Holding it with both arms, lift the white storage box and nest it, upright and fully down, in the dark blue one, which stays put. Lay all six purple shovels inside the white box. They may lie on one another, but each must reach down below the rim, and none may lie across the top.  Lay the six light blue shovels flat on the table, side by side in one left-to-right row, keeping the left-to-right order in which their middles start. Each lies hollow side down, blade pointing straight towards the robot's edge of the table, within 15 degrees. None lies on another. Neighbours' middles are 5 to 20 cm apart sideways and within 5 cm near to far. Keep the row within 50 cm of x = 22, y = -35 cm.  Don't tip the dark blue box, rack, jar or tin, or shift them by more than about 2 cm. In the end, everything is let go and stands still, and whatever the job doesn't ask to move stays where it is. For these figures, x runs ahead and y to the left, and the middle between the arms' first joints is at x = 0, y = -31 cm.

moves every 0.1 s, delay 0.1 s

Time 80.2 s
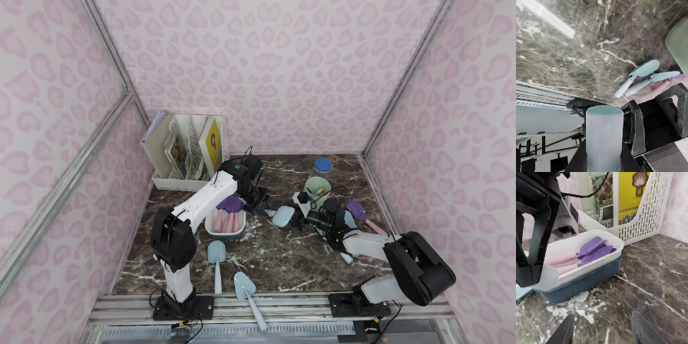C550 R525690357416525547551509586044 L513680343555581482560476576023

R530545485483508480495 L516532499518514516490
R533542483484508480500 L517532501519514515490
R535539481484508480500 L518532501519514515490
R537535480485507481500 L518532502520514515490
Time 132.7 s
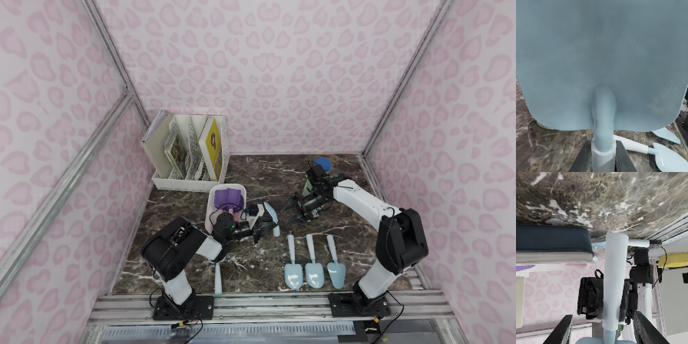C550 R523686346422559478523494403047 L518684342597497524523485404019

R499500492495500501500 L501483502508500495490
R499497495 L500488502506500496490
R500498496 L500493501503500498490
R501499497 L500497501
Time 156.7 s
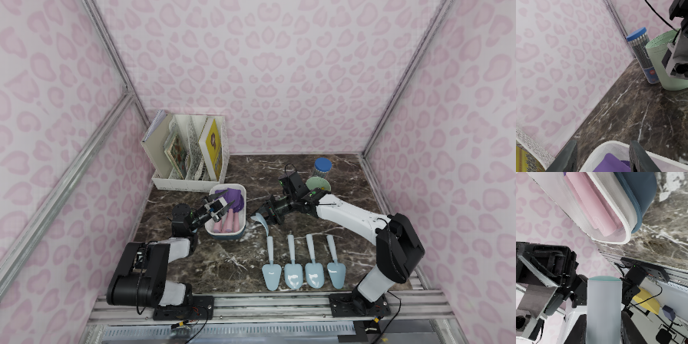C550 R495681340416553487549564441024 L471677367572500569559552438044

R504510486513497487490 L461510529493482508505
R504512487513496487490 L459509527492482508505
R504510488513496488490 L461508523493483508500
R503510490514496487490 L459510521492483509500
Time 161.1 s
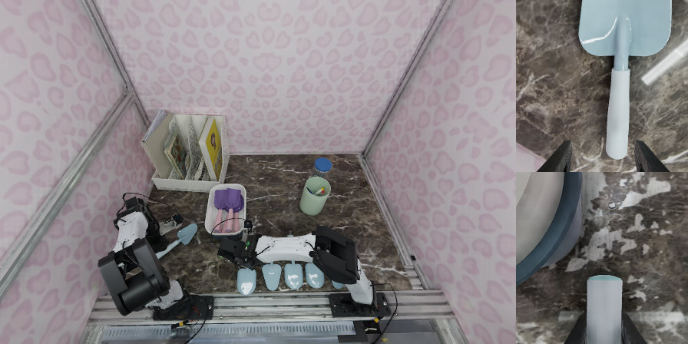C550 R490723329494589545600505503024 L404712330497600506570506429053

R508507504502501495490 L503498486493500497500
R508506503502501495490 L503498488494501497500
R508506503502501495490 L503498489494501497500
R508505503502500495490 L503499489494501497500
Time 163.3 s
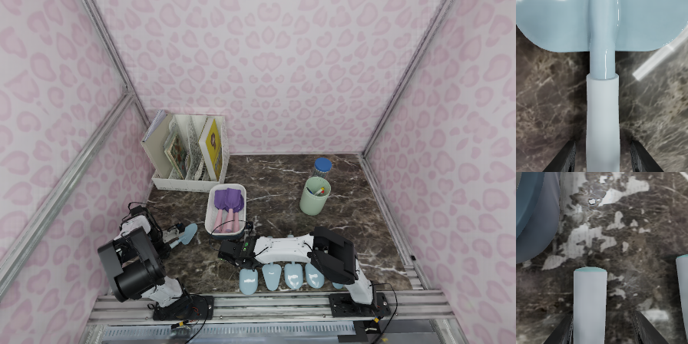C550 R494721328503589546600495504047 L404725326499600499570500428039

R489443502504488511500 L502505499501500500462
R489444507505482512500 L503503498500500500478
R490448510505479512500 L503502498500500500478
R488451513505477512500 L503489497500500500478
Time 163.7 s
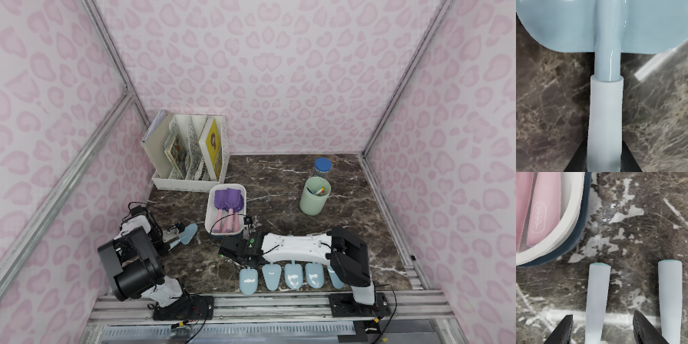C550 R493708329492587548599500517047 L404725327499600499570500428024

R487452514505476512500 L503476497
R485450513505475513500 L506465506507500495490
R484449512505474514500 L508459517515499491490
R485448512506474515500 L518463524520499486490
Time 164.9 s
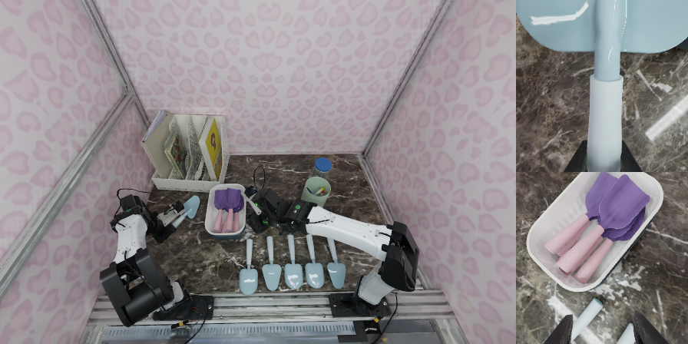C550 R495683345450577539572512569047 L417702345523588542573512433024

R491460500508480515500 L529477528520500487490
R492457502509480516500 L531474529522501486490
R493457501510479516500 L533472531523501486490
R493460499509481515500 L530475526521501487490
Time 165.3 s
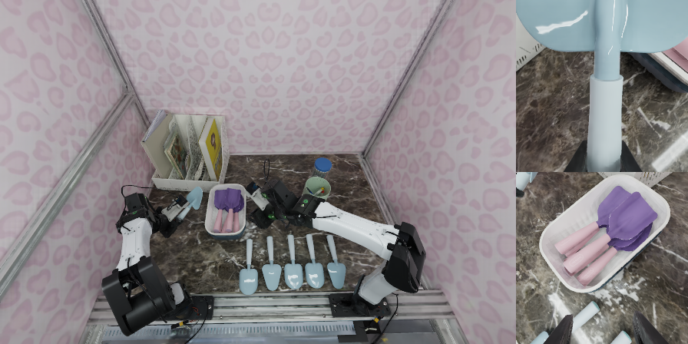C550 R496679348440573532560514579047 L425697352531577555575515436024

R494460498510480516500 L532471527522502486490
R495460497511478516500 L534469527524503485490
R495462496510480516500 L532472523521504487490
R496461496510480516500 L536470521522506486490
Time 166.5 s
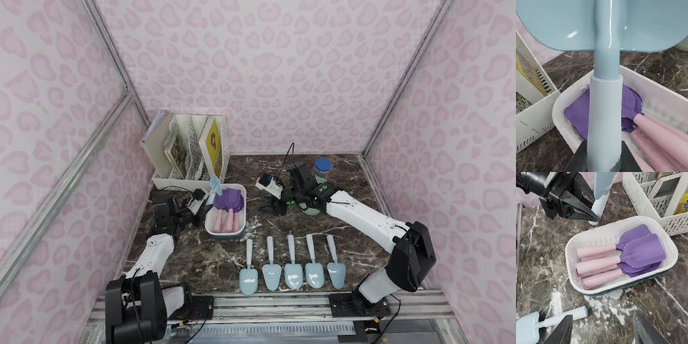C550 R501671353418556511520511597047 L456687363562535570572511431024

R496473490510480516500 L542476495515512484490
R496476490510479516500 L542476491515513484490
R496479490509480516500 L542476488514513485490
R495481491509480516500 L542475485514514485490
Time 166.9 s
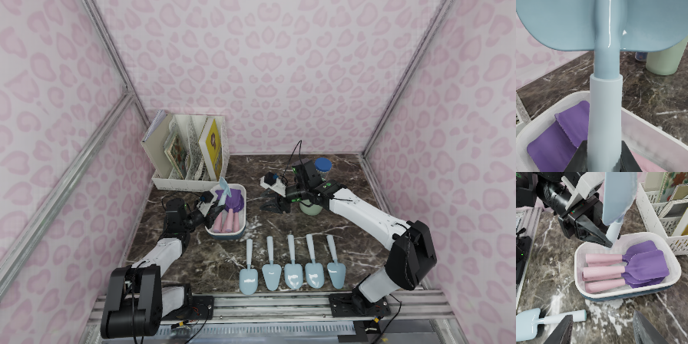C550 R502668353412548502506507600047 L469687361573523564565505424024

R494481490509480516500 L542473482514514484490
R494482489509480516500 L540475479514514484490
R493483489509481515500 L537473476514513484490
R492481489509482515500 L532469476514511485490
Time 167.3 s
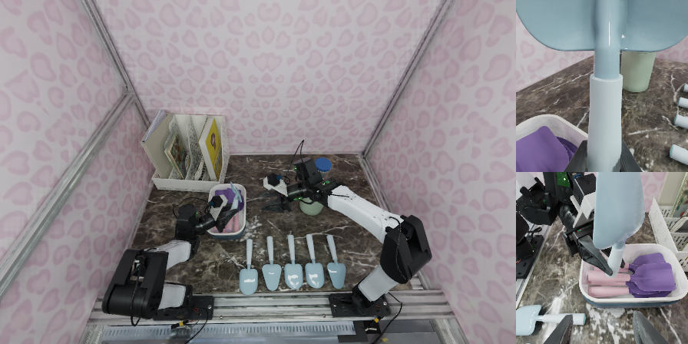C550 R502669353409541492493504600047 L482686357583511555555500417024

R492480489508483515500 L527468477514510486490
R492479491508485514500 L521470481513508488490
R493477493508487513500 L515475485512506490490
R490476493508490512500 L508479488510503492490
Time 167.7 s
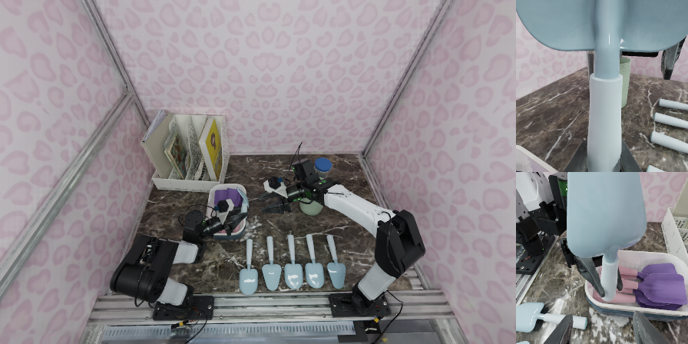C550 R501671351408536483483501598047 L490682352589499546546500411024

R487476493507492511500 L503482491509501494490
R486477493506494510500 L500484493507500496490
R486480492504494509500 L500487494506500497490
R485483491503494508500 L500489494506500497490
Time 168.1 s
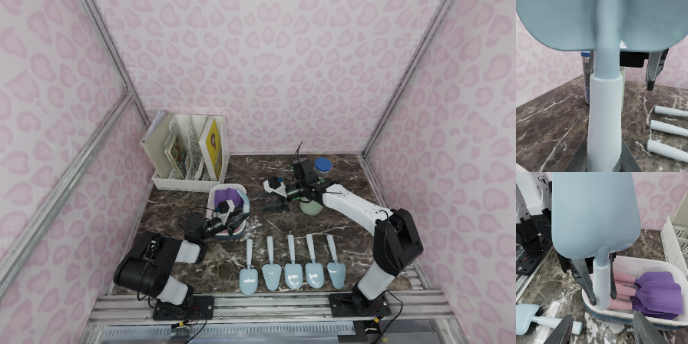C550 R499669352407533483481496598047 L491680351589496545545501411024

R485485491502495507500 L500489494506500497490
R486486491502495506500 L500489495506500497490
R489486492502496506500 L499491497505500498490
R492486493502496505500 L499493498503500499490
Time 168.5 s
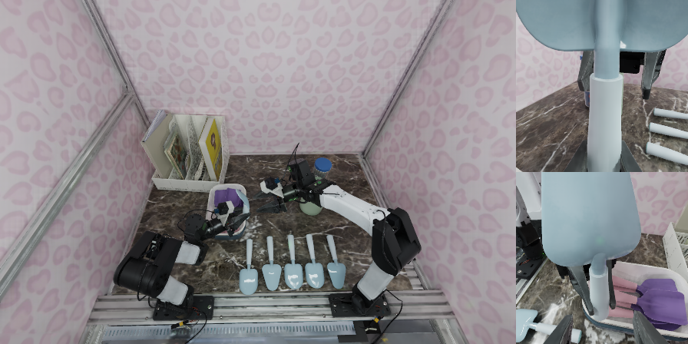C550 R497669351407532482479496598047 L491678350589492545545504411024

R494486495502497505500 L500497499
R495487495502497505500
R495487495502497505500
R495487494502497505500
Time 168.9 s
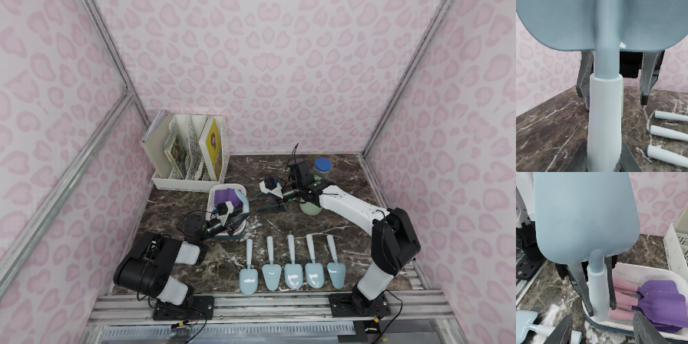C550 R496669351407531482479495598047 L491678350589491545545504411024

R496488494502497504500
R498490494501497504500
R499492495501497503500
R500493497
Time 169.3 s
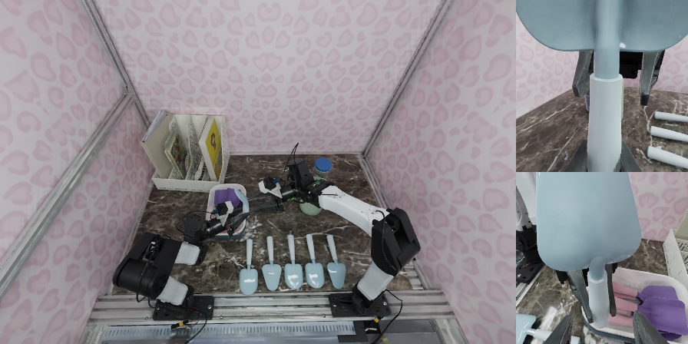C550 R495667350406529481478494597047 L491677349589491545545505411024

R501495497
R501496498
R501497499
R501497500
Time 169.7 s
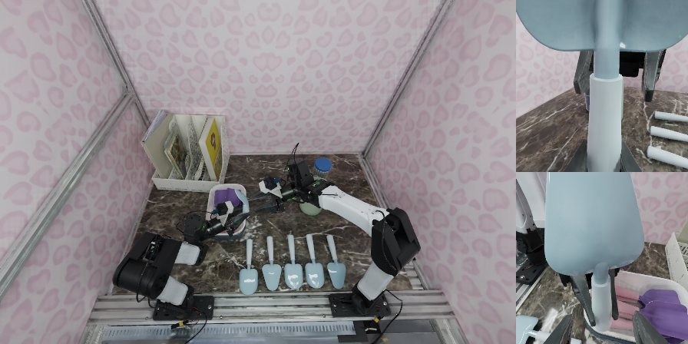C550 R495667349406528479477494597047 L491677349589491545545505411024

R501497500
R501497500
R501497500
R501497500
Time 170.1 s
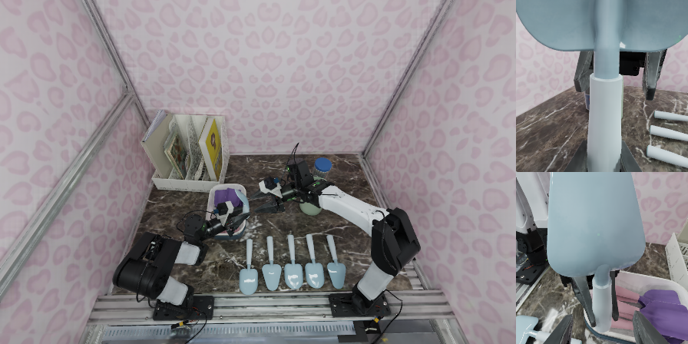C550 R495667349406528479476494597047 L491678349589492545545504411024

R500498500
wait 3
R488502499
R476505496
R470508496
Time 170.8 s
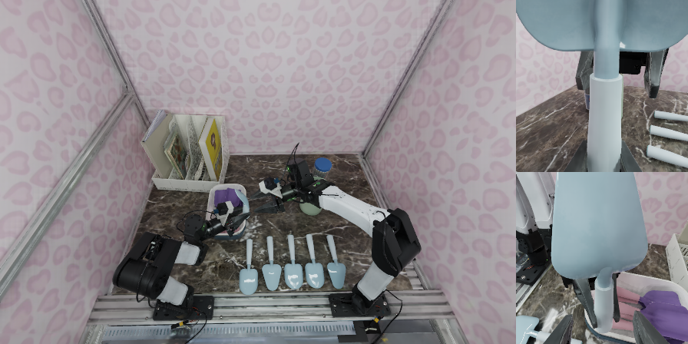C550 R493666347407528478475493597047 L491678349589492545545504411024

R469511500
R479513508499504499496
R487514512498505498500
R493512512498504498500
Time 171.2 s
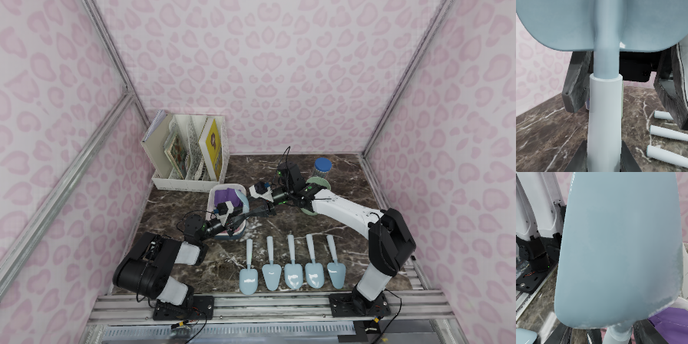C550 R487666345407527477474492596044 L491678349589492545545504411024

R495511510498504498500
R495512509499503498500
R495513509499503498500
R497512507499502498460
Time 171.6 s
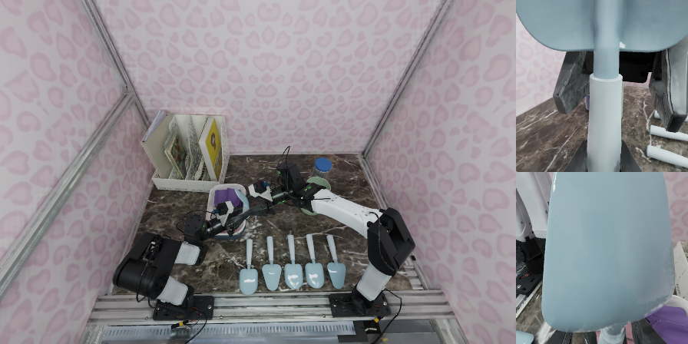C550 R486667346406528478476492597044 L491678349589492545545504411024

R499507505499502499460
R500501502500501500479
R500500501500501500482
R500500501500500500482
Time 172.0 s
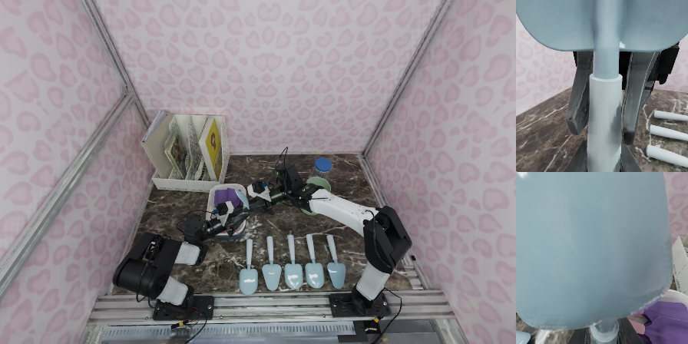C550 R486669347406528479476493597019 L491678349589492545545504411024

R501500501500501500482
L499499500501500500522
L499499500501500500522
R502500501 L496500499500500500519
R503500500 L492500497
R508499500 L481502490
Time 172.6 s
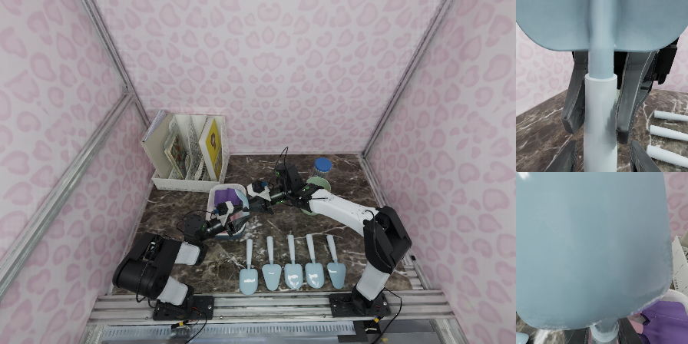C550 R486668348406528480477493597019 L491677349589491545545504411044

R512498500 L470505485
R514502491506496497490 L467505491499499500500
R515506481513493494490 L470502498499499500500
R512506468518490490490 L474500506499500501500
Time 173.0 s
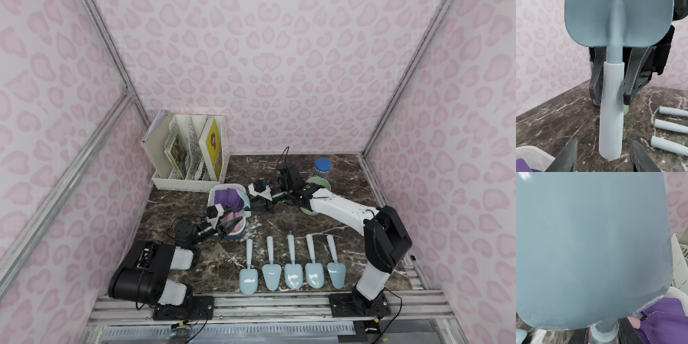C550 R488671348407532481477491597019 L480678349586491550551505414044

R509503462521489489490 L474500510498500501500
R505502456522487487490 L473499513
R503503457522487486490 L473499516497502501500
R503505461522488485490 L472502516495502501500
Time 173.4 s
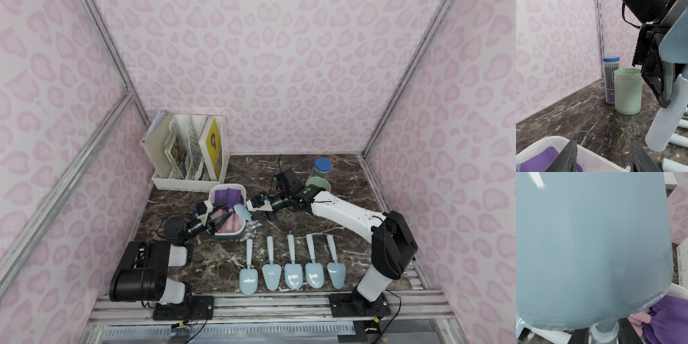C550 R488673337414546478464476590019 L470677353584491554555506417044

R503507463521488485490 L472502514495502502500
R503509465520488484490 L470505512493503502500
R503509468520488484490 L468508512492504501500
R502511471520488484490 L479510507492504500500
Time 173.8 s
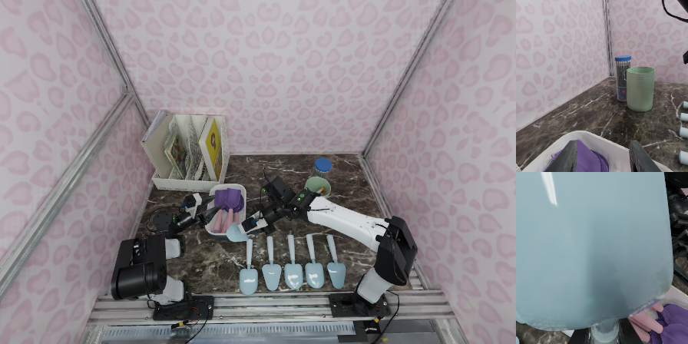C550 R486677325425562478449466579019 L460674359583493556556509418044

R501515474520487484490 L491511501493505499500
R499520478519487484490 L500508497494505499500
R497526481519487483490 L500507498495504499500
R496532484518487482490 L499506500496502499500
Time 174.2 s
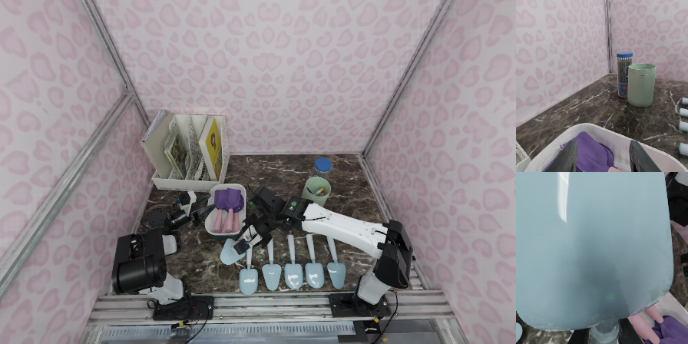C550 R482681317436575483435459564019 L458675359584495554554506416044

R495534485518486482490 L499506500496502499500
R494533487519486484490 L498505501496501499500
R493533489519485485490 L498503501
R493533491520485485490 L498502501
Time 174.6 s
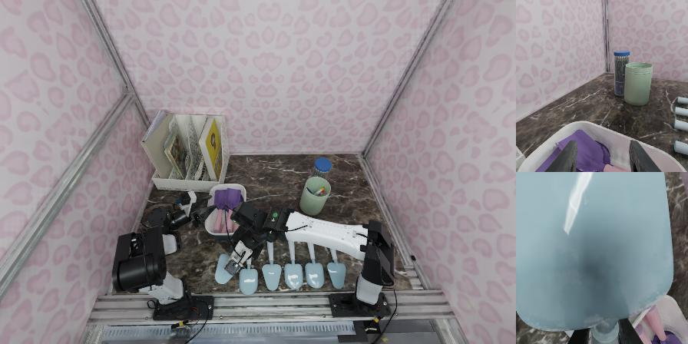C550 R478691312450586490421459546019 L458676359585495553553504415044

R491534493520485485490
R492534495520485485490
R493535496520484486490
R494534499520484486490
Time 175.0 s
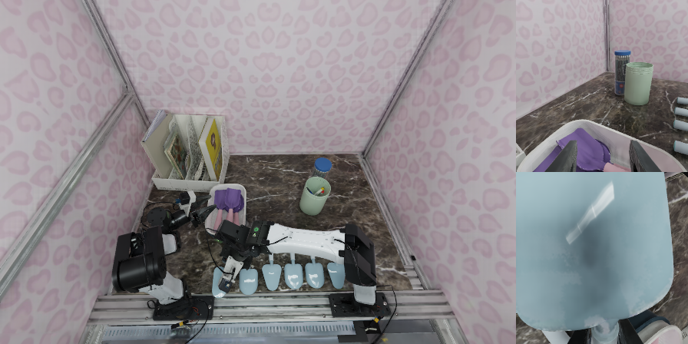C550 R472702309461592501411462527019 L458677359585496553553502415044

R495534501520484486490
R495532505520484486490
R497531507521484485490
R501521507515488489490
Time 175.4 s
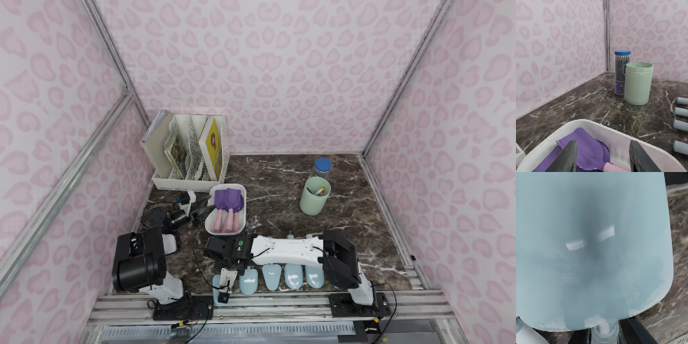C550 R469712309471595514405470507019 L458677359585496553553502415044

R504517511510492492490
R505514514505495495490
R505516515503497496490
R506519513501497495490
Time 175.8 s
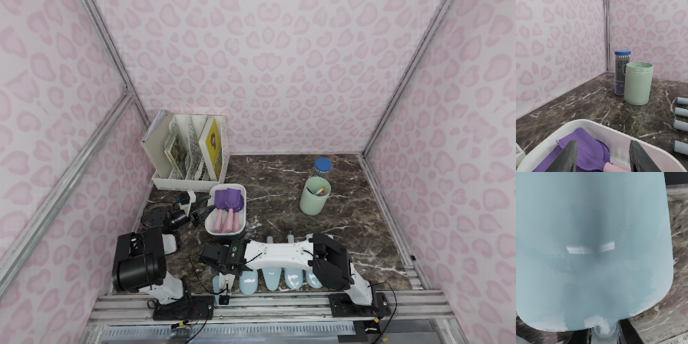C550 R467716311472594519404471499019 L458677359585496553553502415044

R508519511501498494490
R509518508500498494490
R509516505500497495490
R509515505500497495490
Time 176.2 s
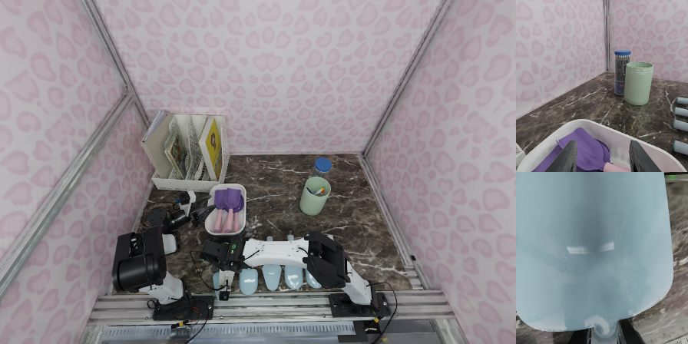C550 R467719314472594520404472499019 L457677359585496553553502415044

R510516505500498495490
R511519504499498494490
R513519502499498493490
R513517500499498493490
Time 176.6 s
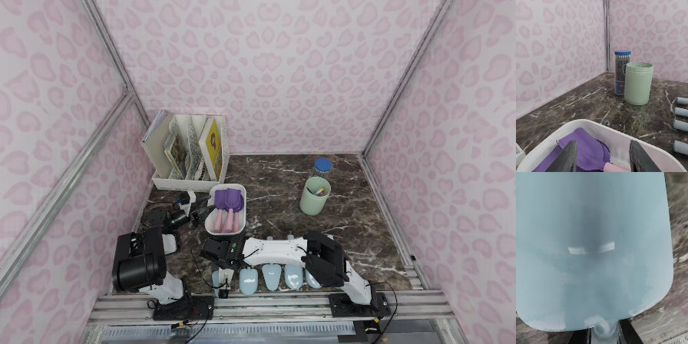C550 R466720316471594521404471499019 L457677359585496553553502415044

R513514499499498493490
R513512499499498494490
R513512499499498494490
R513512499499498494490
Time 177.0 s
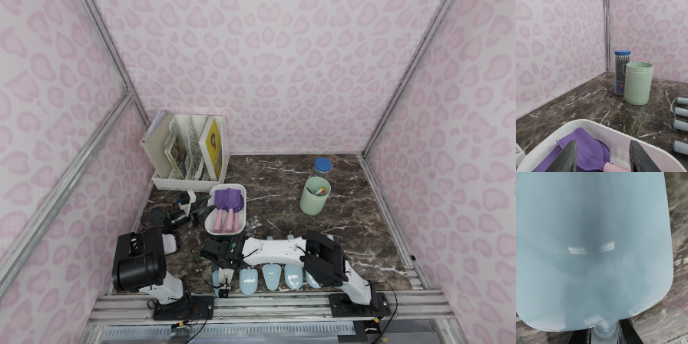C550 R466721316472594520404471499019 L457677359585496553553502415044

R512510499499498494490
R509508499499499495490
R507505499499499496490
R505503499
